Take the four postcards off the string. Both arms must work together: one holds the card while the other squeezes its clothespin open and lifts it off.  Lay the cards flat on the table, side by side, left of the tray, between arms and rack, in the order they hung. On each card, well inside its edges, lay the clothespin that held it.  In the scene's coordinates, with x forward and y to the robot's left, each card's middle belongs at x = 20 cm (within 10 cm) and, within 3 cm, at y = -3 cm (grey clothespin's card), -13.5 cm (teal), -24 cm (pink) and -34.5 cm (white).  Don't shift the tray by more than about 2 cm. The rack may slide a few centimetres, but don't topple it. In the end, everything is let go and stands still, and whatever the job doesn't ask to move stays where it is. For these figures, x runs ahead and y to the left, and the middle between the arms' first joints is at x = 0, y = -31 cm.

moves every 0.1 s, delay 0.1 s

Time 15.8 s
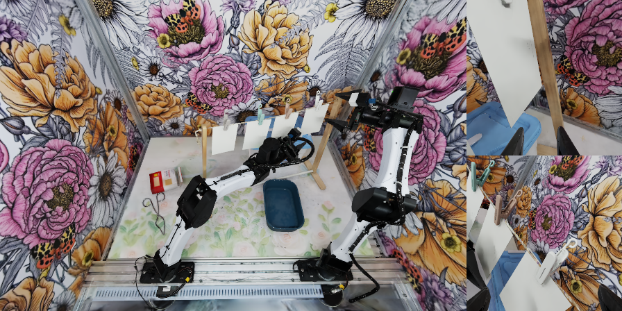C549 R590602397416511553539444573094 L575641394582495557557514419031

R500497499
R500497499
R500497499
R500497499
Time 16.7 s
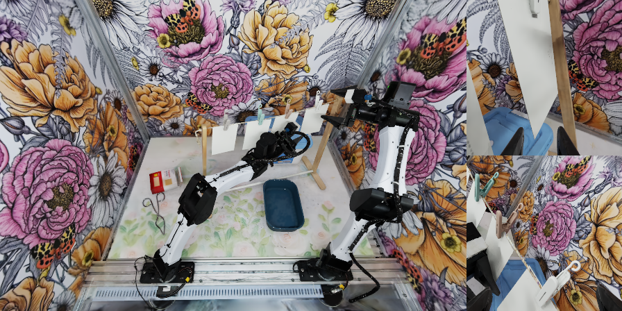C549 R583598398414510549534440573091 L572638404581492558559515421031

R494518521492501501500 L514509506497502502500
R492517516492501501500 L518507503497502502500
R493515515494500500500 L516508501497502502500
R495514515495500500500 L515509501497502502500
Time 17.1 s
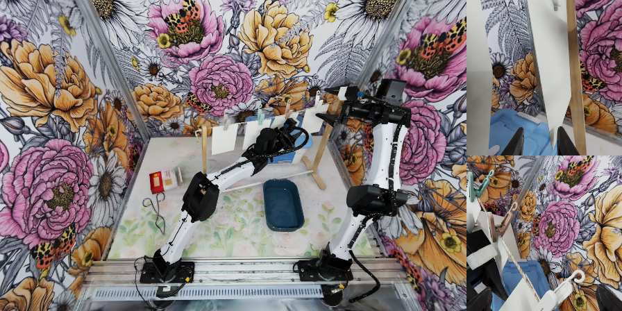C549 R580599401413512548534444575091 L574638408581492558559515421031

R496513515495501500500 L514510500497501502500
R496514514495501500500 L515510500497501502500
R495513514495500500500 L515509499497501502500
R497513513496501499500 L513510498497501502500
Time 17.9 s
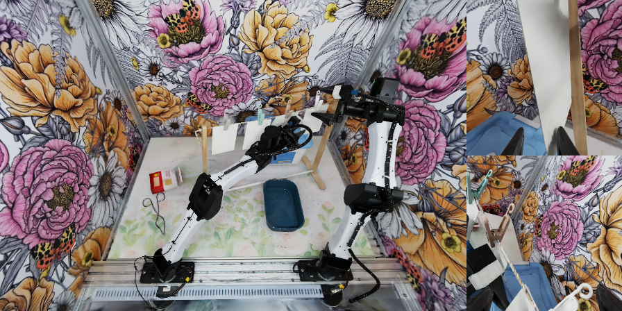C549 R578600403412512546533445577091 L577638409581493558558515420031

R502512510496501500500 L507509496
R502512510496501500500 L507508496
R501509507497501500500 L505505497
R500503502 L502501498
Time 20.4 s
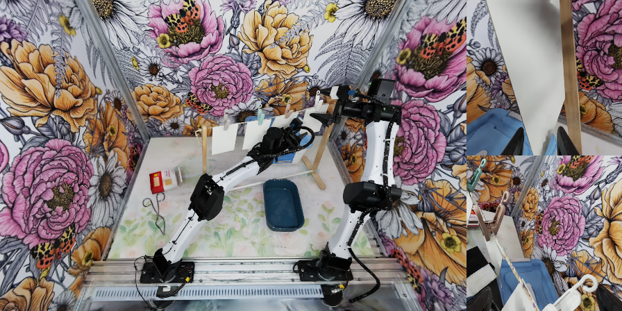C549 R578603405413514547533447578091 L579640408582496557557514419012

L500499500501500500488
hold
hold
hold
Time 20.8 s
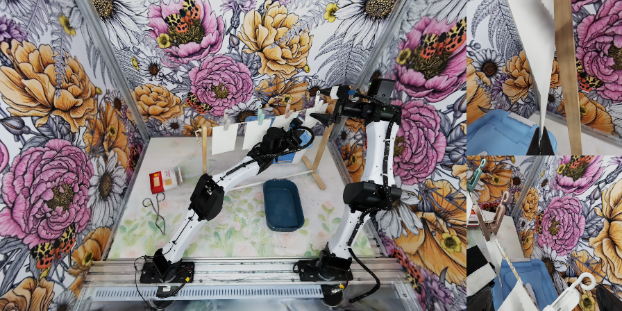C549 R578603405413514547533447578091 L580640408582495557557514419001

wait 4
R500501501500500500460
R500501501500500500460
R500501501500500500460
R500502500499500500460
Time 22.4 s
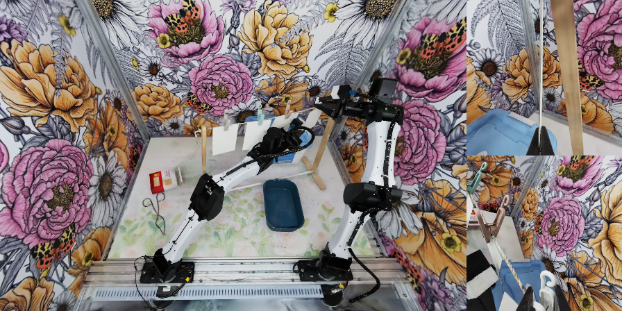C549 R578602404413514547533447578019 L580641408582495557557514419001

R501505505
R501505504 L499502500
R501505504 L499505500
R501504506501507503490 L499512500
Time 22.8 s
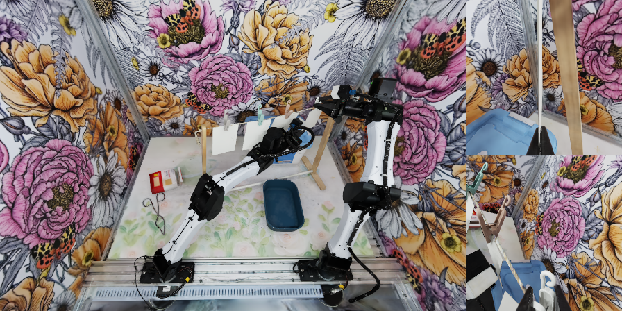C549 R578602404412514546533446578019 L580640408582495557557514419001

R501503508504513506490 L500519499
R500492505506518508490 L500521499
R501485508502520511490 L499517499
R504481509501516510490 L499509499
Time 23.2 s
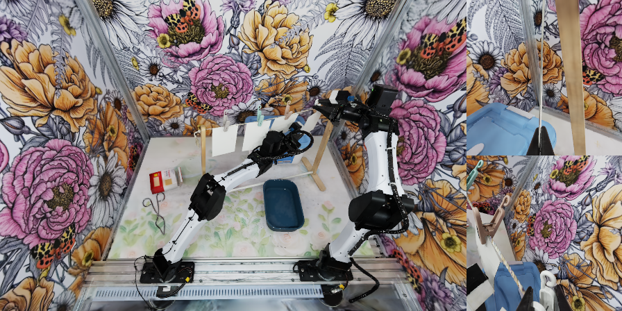C549 R576602403417506555542443570019 L580647408582496557557514419001

R505478504501513508490 L499505499
R506476498502510505490 L499502499
R505474492503508503490 L499503499
R504473488505507502490 L499505500
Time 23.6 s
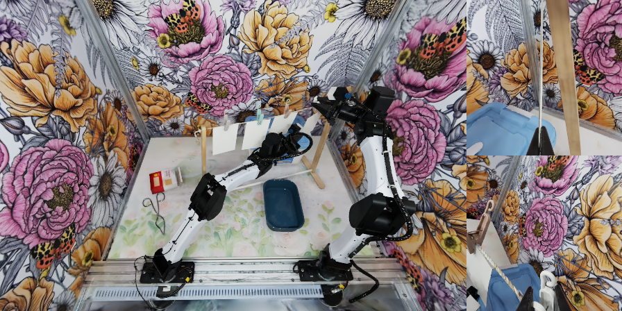C549 R577601406421504561551449569019 L580647408582495557557514419001

R503471486506506501490 L499506500
R502469483507505501490 L499505499
R501466481508504501490 L499507499
R500466480509504500490 L499507499
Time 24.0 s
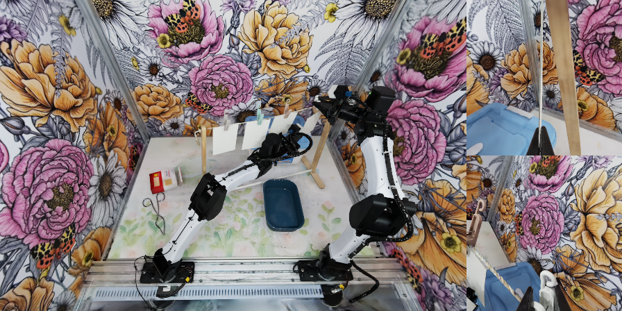C549 R578601406424505564554451568019 L579648408582494557557514419001

R500467480509503500490 L499505500
R499468480509502499490 L499503499
R499469480509501499490 L500503499
R498469480509501499490 L499503499
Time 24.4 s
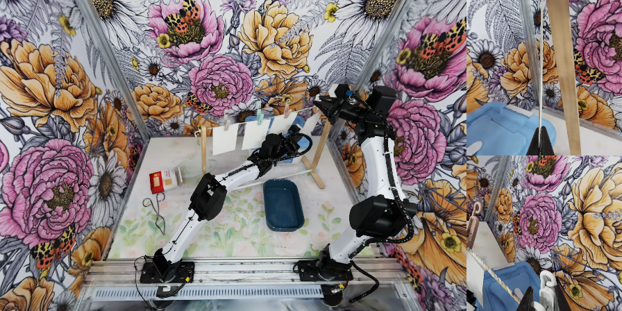C549 R578601406425505565556452568019 L579649408582495557557514419001

R498469480510501499490
R499470482510501499490
R499476486508500499490 L500496499
R500487495505500499490 L500494499
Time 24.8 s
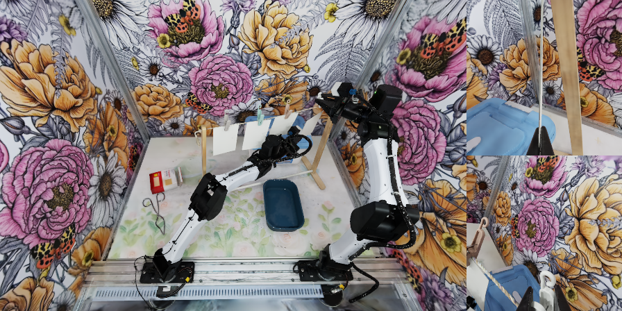C549 R577593401425501566556447563019 L579650408582496557557514419001

R501498502 L500495499
R501504505 L499495500
R501506505 L499495500
R501505505 L499495500
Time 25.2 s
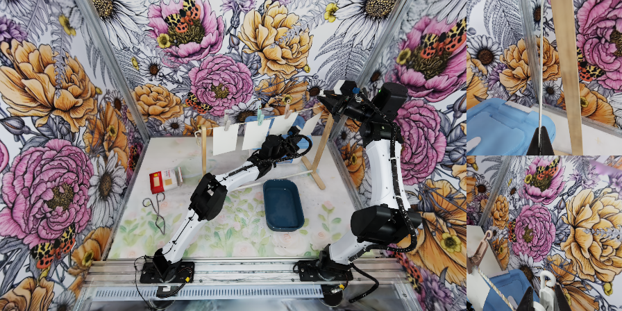C549 R577591400425499566556445562019 L579650408582496557557514419001

R501505505 L500495499
R501505504 L500495499
R500503502 L499495500
R500500500500500500504 L499495500
R500500499500500500490 L499495500
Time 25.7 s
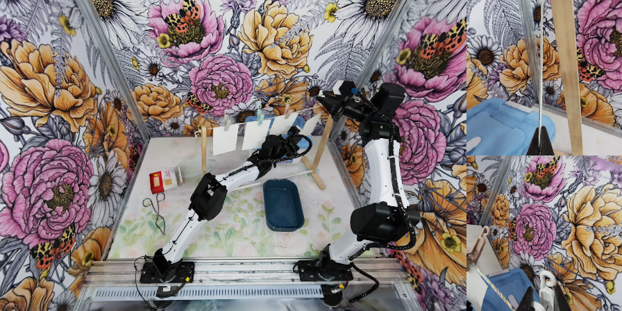C549 R577593402425500566556446563019 L579650408582496557557514419001

R500500499501500500493 L500495499
R504499485500500500491 L502500486498500499500
R508499471500501500491 L503505473495500499500
R504507464495503501490 L503512461490501499500
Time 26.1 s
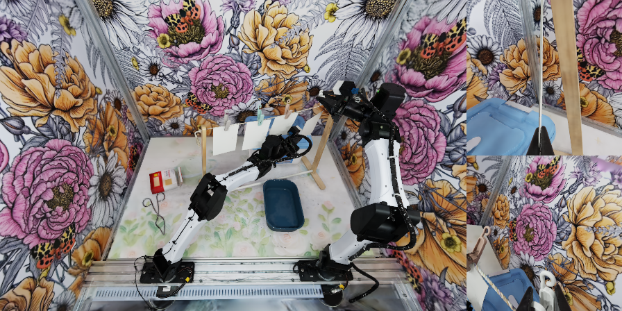C549 R578594400425500566556446563019 L579652406582498557557513419001

R497511461492505502490 L504512454487502499500
R490517464489506502490 L503511454485501498500
R494517478489506502490 L499506471488500497500
R491526489486508502490 L492508474486499497500
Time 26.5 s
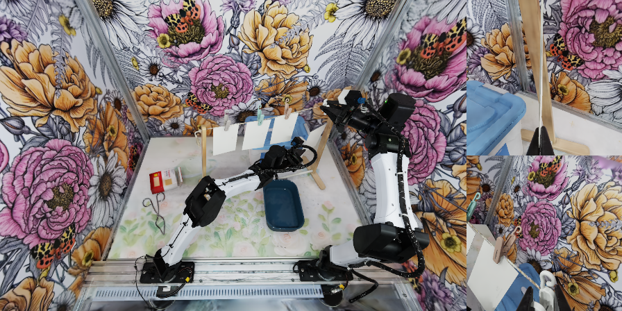C549 R577595388428503569559450564019 L582656391584505554553504416001

R489534495483509501490 L487514473483499498500
R487540495480510501490 L484519468481499499500
R488538492481511500490 L480515466481500499500
R490536490481511499490 L478514463480501498500
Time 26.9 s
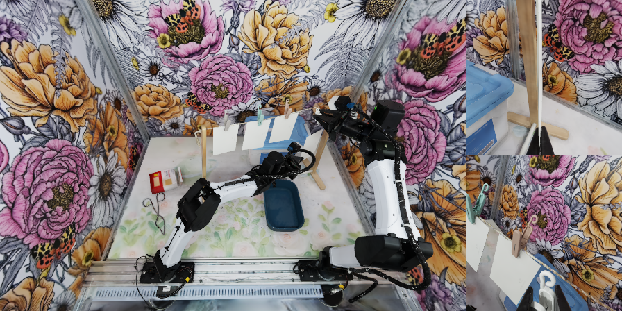C549 R572603387432513572563460567019 L577659382584512552553491416001

R490537489481511498490 L474517463480501499500
R495530492485510499490 L480515474484500499500
R495532492484510498490 L479517474484501500500
R495533491484510498490 L477520472483502500500
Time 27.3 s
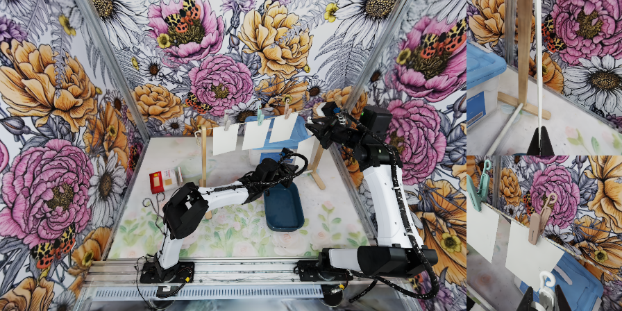C549 R568611384438525574567469567019 L570660373585516550553479418001

R492535488483510498490 L470525466480502501500
R495529489486509498490 L478519471484503500500
R496528489485509498490 L479517470483503499500
R495529489485510498490 L478520468482503499500
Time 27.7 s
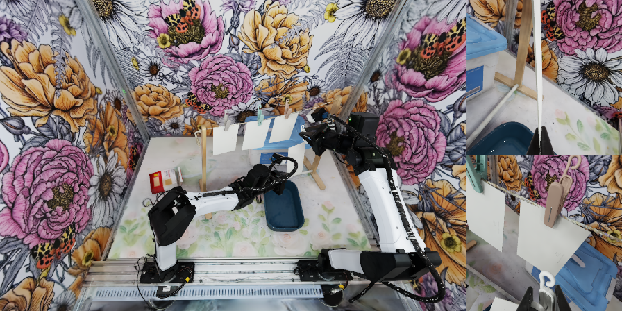C549 R565618382443536574571476566019 L561663366585522547552467421001

R493532487483510498490 L472526463480504500500
R496527488486509498490 L479522469483503500500
R497528488486510498490 L479520469483503500500
R496530487485511498490 L478523467482503501500
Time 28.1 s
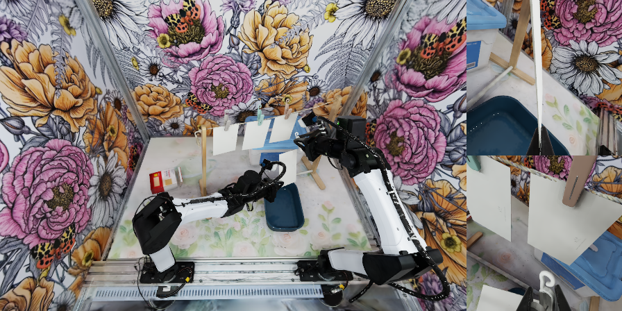C549 R561625379448547572575484565019 L554666357587525543550455426001

R492534485483511498490 L473529461479504501500
R497527488487509498490 L480524469482503502500
R499528488487510497490 L480524469482503501500
R497530488486510497490 L479526467481503502500
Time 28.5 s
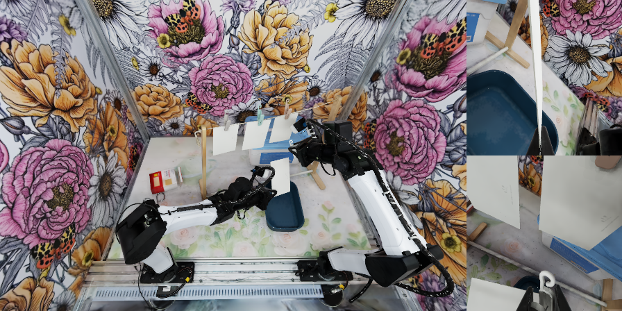C549 R558633376454557568579491561019 L546668348588529537547444432001

R492534485484510497490 L473532461478503502500
R496529488486509497490 L479526469482503502500
R497532489486510496490 L479525469482503502500
R496535488485511496490 L478528468481503502500
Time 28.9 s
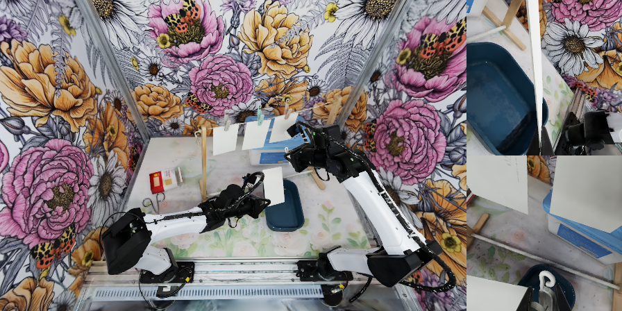C549 R554639372459566563582496557019 L539672340589532531545434439001

R493538485483511496490 L472533462479503503500
R496533488486510496490 L478529468482503503500
R497533487486510495490 L478530469482503503500
R496534485485511495490 L477533468481502503500
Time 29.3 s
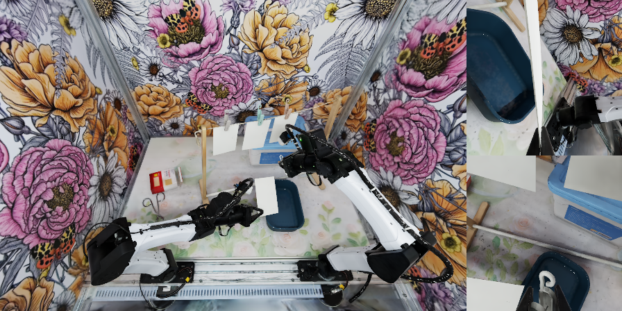C549 R550647368465575556586502552019 L532676331590534525543426448001

R493537482484511495490 L472539463478502504500
R497532486487510495490 L478532470482502504500
R496535484485511494490 L480533474480502504500
R494537481484512494490 L479537474478502505500
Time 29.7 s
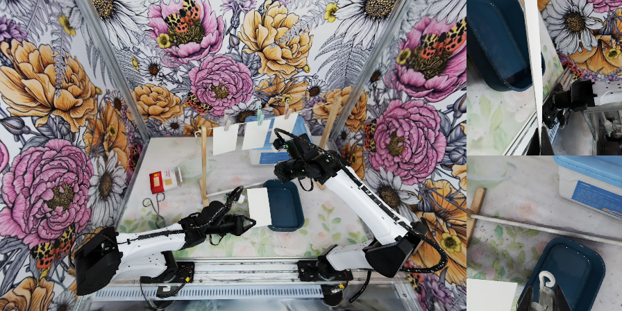C549 R546655364471582549589505545019 L525681323591537519541419458001

R492537480484511494490 L478541474477502505500
R492539478483513493490 L482540480476501506500
R493540477483514493490 L487537487475501506500
R493538477484513492490 L490534492477500506500
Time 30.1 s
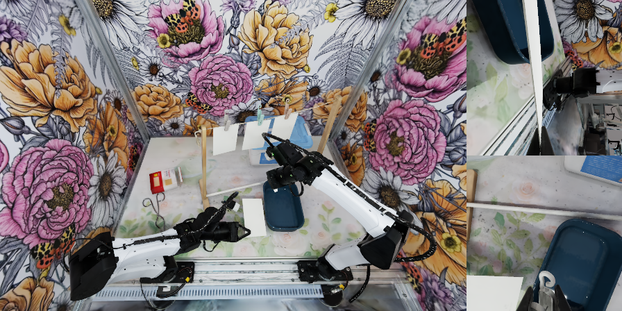C549 R540665358477590537593508536019 L521689317591541510542413473001

R493539476483513492490 L495537498476500506500
R493540474483514492490 L500538502476500505500
R494537475484513492490 L503534507478500504500
R493538472483513491490 L509532506482500501500
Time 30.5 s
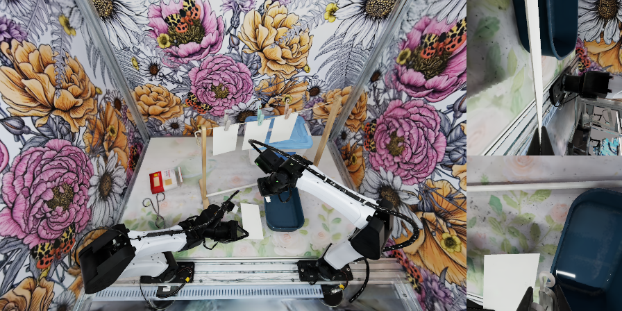C549 R535675352485596524596508525019 L520701319587549503549413493001

R493537472483513491490 L515526505487500499500
R493535471484513492490 L518523505491500497500
R498525478488510494490 L514513504494500497500
R500519480490509494490 L509503502497501496500
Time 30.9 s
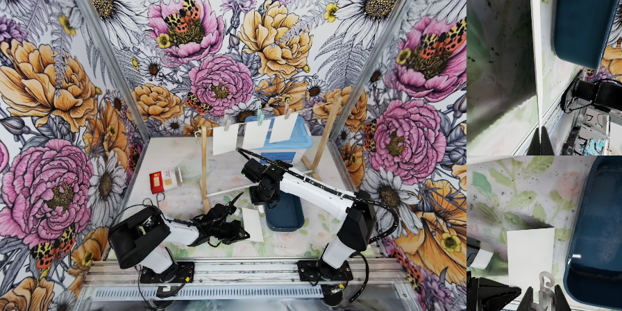C549 R530685346492599512599506514019 L523709321587550498550414503001

R502518482490507494490 L505499501498501497500
R501520481490506493490 L502502498
R501518482491505494490 L500505497496501501500
R503514484492504494490 L499507496496501502500
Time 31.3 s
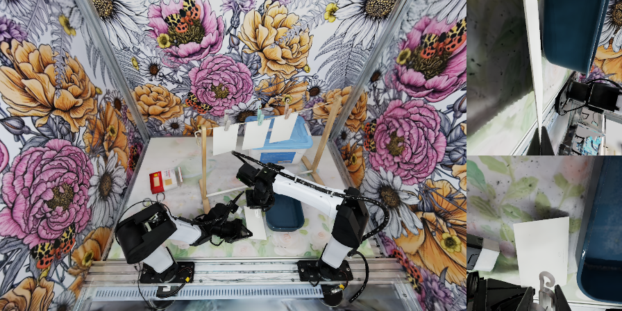C549 R527690343495600506600505507019 L525707322588547499547412502001

R504511485493504495490 L499507497496500502500
R505511486493503494490 L498506497497500502500
R505511486494503494490 L499504498
R505511486494502494490 L499502499
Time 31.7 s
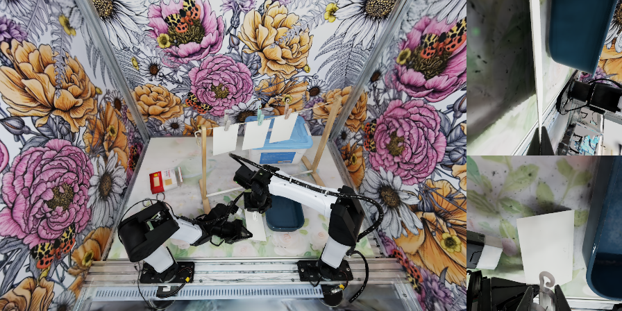C549 R526692341495600502600504504019 L525709321588547497548412504001

R505509488494502494490 L499502499
R507507490495501495490 L499502499
R508505491496501495490 L499502499
R508503492497500495490 L499502500
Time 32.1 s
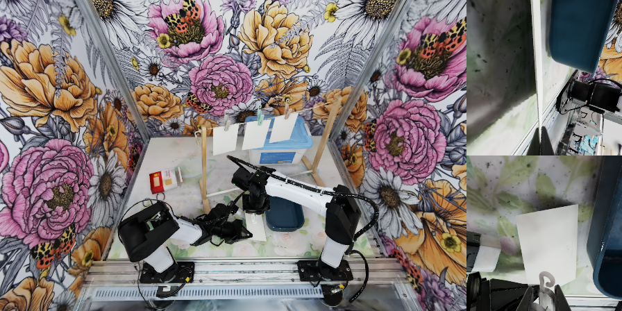C549 R525694340496600499600504502019 L525709321588547497548412504001

R508503492497500495490 L499502500
R509502492498500495490
R508502494498500496490
R507502496499500496490
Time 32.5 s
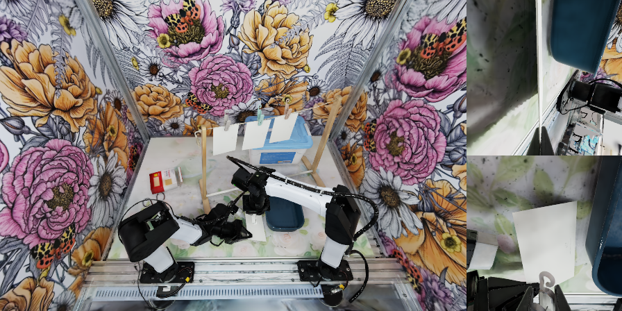C549 R526694339498600498600502502019 L524709321588548497548412505001

R505502498
R504502499
R502502500
R501502501
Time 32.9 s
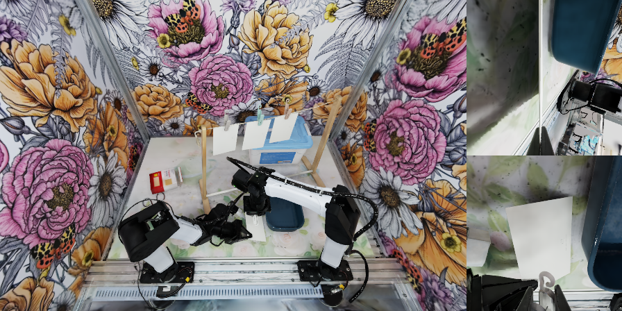C549 R527694338500600497600500502019 L524709321588548497548412505001

hold
hold
hold
hold
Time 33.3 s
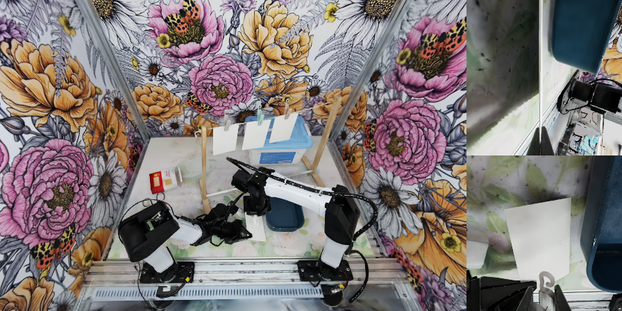C549 R527694338501600497600499502018 L524709321588548497548412505001

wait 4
L500500500500500500530
L500500500500500500530
L500500500500500500520
hold
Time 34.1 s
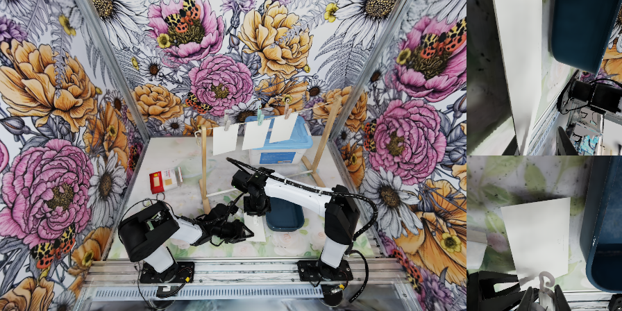C549 R527694338501600497600499502018 L524709321588548497548412505030

hold
hold
R499514499 L490503500
R499530498 L480506500
R498527499 L480506499
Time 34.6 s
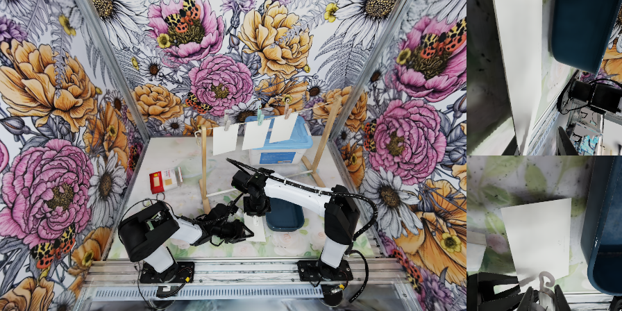C549 R528698337502600497600498502018 L523710321587549497549413506030

R495526501 L480500497
R491522504502500504490 L484491496502503497500
R492524503501500504490 L482489496502503497500
R493517502 L486493494501503499500
